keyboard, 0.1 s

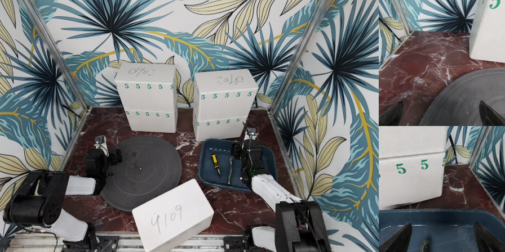R 266 729 492, 19 44 88, 98 -6 -19, 83. L -375 790 496, -17 39 90, 98 4 17, 94. Camera 877, 1 78 63, 100 -2 0

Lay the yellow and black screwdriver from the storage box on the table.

R> a7 r1 s2 k3 q1 j1 x11
